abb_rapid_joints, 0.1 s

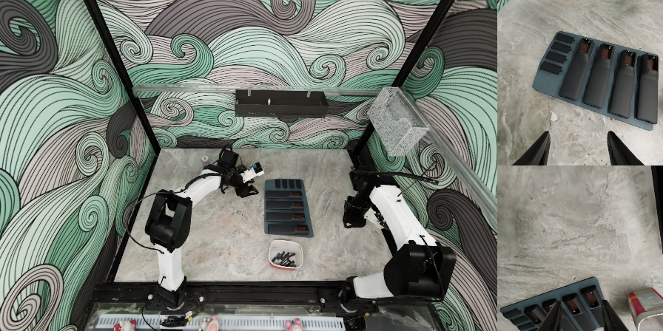R joints -3 84 72 -79 1 108, 238 -321 157, -2 -2 -100, -93 37 1, 39. L joints -22 111 84 -30 35 40, 400 32 138, 19 -71 -68, -96 -28 3, 53. Camera -119 64 901, 64 -1 -77, 1 -100 2
T_ROB_R: MoveAbsJ [-3.4,84.2,72.2,-79.2,1.2,108.3], vmax, fine, tool0;
T_ROB_R: g_MoveTo 38.7;
T_ROB_L: MoveAbsJ [-22.2,111.0,83.6,-29.6,34.7,39.5], vmax, fine, tool0;
T_ROB_L: g_MoveTo 52.8;

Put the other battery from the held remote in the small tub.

T_ROB_R: g_MoveTo 39.8;
T_ROB_L: MoveAbsJ [-21.9,109.9,83.3,-28.8,34.1,39.4], vmax, fine, tool0;
T_ROB_L: g_MoveTo 51.7;
